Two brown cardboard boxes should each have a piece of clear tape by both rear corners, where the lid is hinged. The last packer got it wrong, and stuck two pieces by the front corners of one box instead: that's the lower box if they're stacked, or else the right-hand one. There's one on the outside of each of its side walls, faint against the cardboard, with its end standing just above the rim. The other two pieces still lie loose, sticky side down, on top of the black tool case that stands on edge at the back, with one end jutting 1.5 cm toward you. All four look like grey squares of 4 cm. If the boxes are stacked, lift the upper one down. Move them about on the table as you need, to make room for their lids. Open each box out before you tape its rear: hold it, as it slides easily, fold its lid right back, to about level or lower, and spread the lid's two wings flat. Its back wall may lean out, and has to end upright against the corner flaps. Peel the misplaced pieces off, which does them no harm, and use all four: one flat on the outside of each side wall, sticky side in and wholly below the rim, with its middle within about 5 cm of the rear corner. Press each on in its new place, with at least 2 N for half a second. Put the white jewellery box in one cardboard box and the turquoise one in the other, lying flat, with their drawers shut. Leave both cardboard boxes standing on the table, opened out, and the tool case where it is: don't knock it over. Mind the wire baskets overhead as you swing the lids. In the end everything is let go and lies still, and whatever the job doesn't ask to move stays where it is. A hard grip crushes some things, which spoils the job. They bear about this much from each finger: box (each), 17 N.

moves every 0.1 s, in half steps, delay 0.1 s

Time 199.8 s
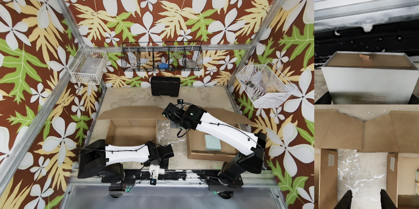C553 R521661338502586550600500495040 L490709292506600499401506515094

L486518503502498513500
L485514501502498508500
L487516500501500506500
L487520500501500506500
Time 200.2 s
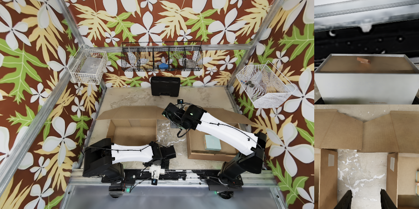C553 R521661338502586550600500495040 L490711292503600500401503514094

L487520500501500506500
L484518499501500506500
L483514497501500506500
L483512497499500507500
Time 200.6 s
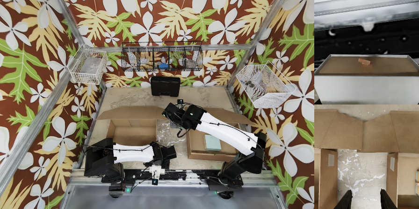C553 R521661338502586550600500495040 L491711293503600501401503514094

L483512497499500507500
L483512497498500505493
L484510499500500504493
L487508500
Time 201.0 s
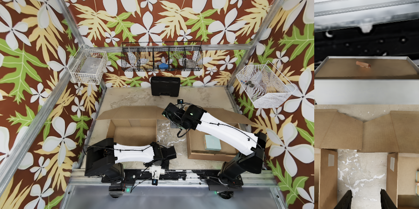C553 R521661338502586550600500495040 L490712292502600501401502514091

L487506500
L488506499
L487506497500500504507
L487506497
L488506499
L488506499
L487506500
L488506499
L487506497
L487506497
L488506499
L488506499
L487506497
L487506497
L488506499
L487488488
L486468478
L484422472
L487376475498494501500
L490338489500480496500
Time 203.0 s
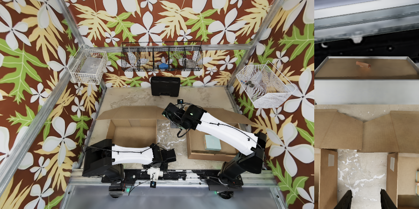C553 R521661338502586550600500495040 L488706289498600501401498515091

L482326496498470496500
L460338496497462504500
L445350494496458509500
L428392501495452507500
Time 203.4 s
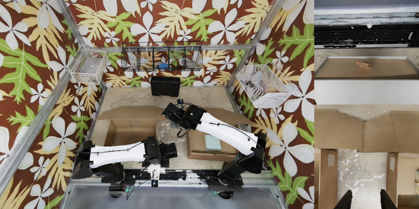C553 R521661338502586550600500495040 L488681289503600502400503500091

L419428508495448507500
L409460515496444505500
L415474519496442502500
L421484520496442500500
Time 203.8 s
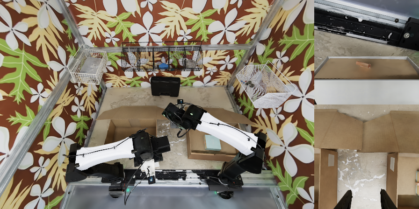C553 R521661338502586550600500495040 L477674292500600502403501474091

L423486521497442499500
L428486526497444499500
L431486528498446496500
L433488536498446496500
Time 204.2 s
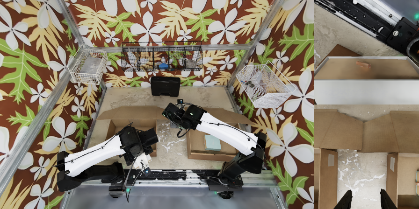C553 R521661338502586550600500495040 L466673297499600502414500449091

L438490541498448496500
L442492550498452496500
L446494557500456496500
L466492540500474496500
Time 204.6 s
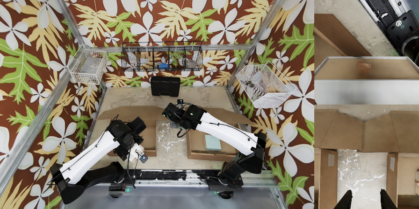C553 R521661338502586550600500495040 L455673305497600501436499423091

L473494543500478496500
L473494557502474495500
L477490552505476493500
L477486561509474491500
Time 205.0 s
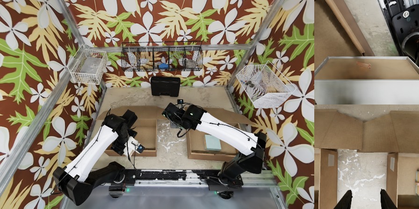C553 R521661338502586550600500495040 L446675313495600496455494411091

L476480571512470492500
L479480565512474492500
L480482566512474494500
L479482560512476494500
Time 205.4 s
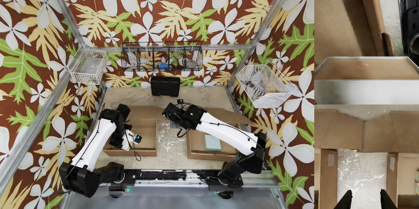C553 R521661338502586550600500495040 L442676320496600496468495405091

L476480564512472494500
L485480550511482495500
L490480546511484495500
L490478541511484495500
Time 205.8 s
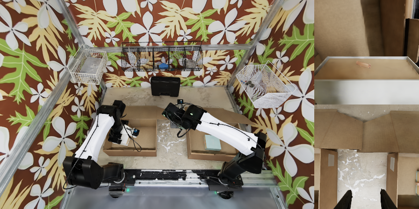C553 R521661338502586550600500495040 L438676326497600496480495402091

L490478541511482495500
L490480539511484495500
L493480535511486495500
L495480534511486495500
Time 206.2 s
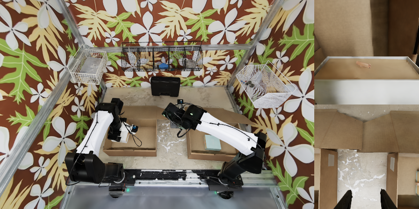C553 R521661338502586550600500495040 L435676330497600495488495401091

L495480534511486495500
L495480534511488495500
L496478531511490495500
L500478527511492495500
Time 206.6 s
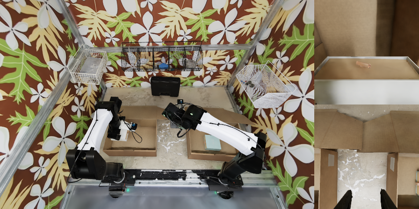C553 R521661338502586550600500495040 L434676332497600495493495400091

L502478521511494495500
L503478519511496495500
L503480519511496495500
L505480518511498495500
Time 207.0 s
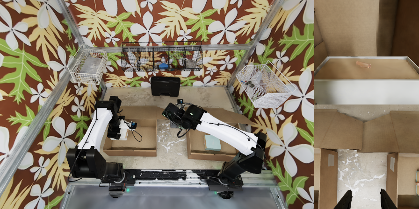C553 R521661338502586550600500495040 L434676333497600496494496400091

L503482514509498495500
L503488510505498497500
L502494504
hold
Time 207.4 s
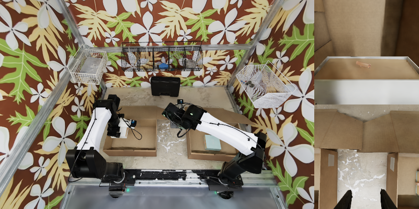C553 R521661338502586550600500495040 L434674335499600500496500400091

hold
hold
L502530499
L504560500
L507582496
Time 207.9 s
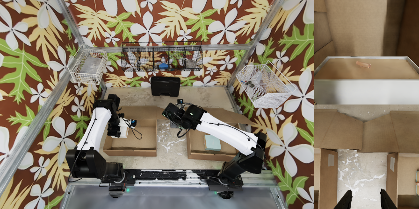C553 R521661338502586550600500495040 L434677335499600500496500400091

L508588498
L510586506507502501500
L510584511509502500500
L512586510509502500500
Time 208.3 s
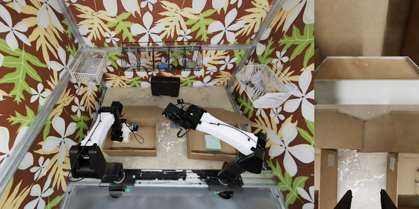C553 R521661338502586550600500495040 L434690333499600497497497400091

L511588512507502501500
L512586510505502502500
L510576511
L506564508
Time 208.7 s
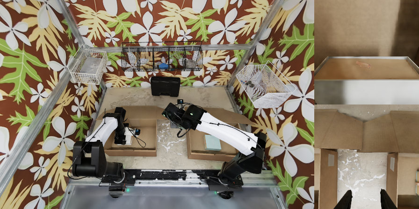C553 R521661338502586550600500495040 L436704333500600499497499400091

L504552507
L502548504
L502536499
L500526496
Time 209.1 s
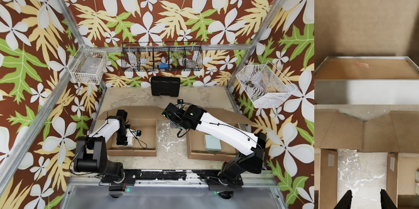C553 R521661338502586550600500495040 L436709335500600501498501400091

L501518493
L501516488
L499516485495502503514
L500516482495502503500
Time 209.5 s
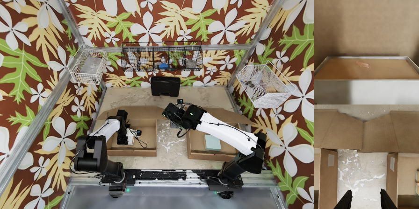C553 R521661338502586550600500495040 L436710336500600503498503400091

L499512485495502503500
L497508490
L496506493
L496504493
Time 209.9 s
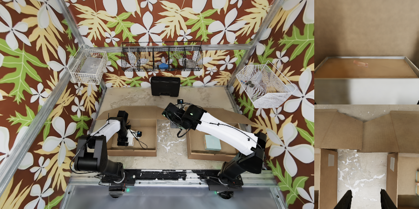C553 R521661338502586550600500495040 L437711335500600502497502400094

L497502495
L498500496
L500486496
L500472496
L500438496
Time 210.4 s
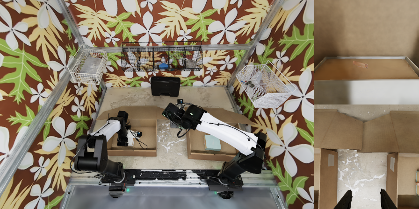C553 R521661338502586550600500495040 L436711334499600500497500400094

L501402502
L502368508
L502356504
L502354490
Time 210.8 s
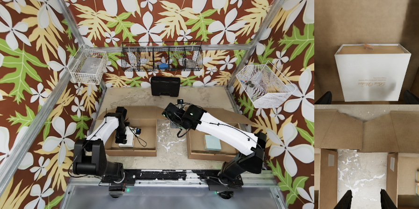C553 R521661338502586550600500495040 L436696336499600502497502400094

L501358479
L501358475
L502358472
L502402472
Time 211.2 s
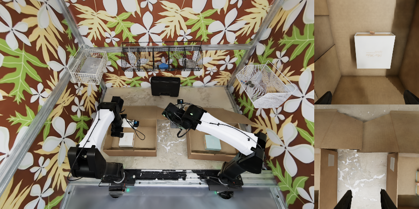C553 R521661338502586550600500495040 L436674337499600504497504400094

L502448472493500499500
L501488475488500499500
L502492486495500498500
L504492495
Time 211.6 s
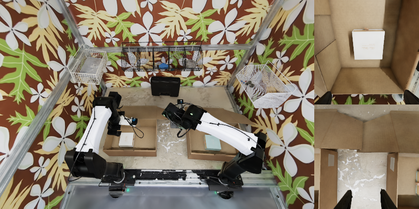C553 R521661338502586550600500495040 L436668334498600500497500400094

L504490500
L504490503
L504490503
L505492504
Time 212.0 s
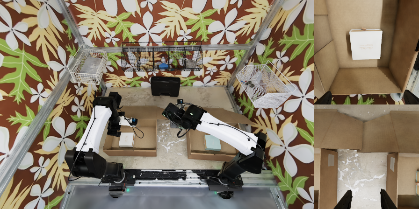C553 R521661338502586550600500495040 L436668334498600500497500400094

L504496503
L503496501
hold
hold
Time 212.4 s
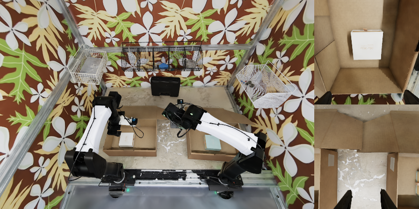C553 R521661338502586550600500495040 L436667334499600500497500400094

hold
hold
hold
hold
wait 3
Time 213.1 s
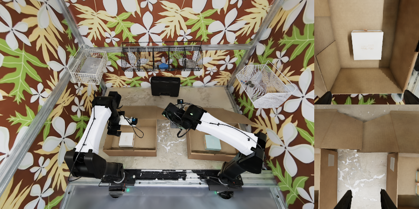C553 R521661338502586550600500495040 L437667334499600501497501400094

hold
hold
hold
hold
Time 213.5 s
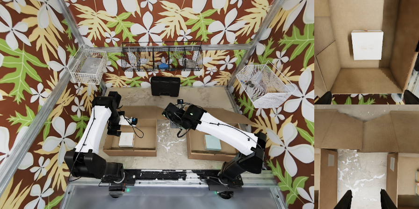C553 R521661338502586550600500495040 L437667334499600501497501400094

hold
hold
hold
hold
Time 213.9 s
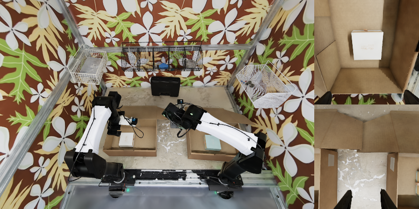C553 R521661338502586550600500495040 L437667334499600501497501400094

done
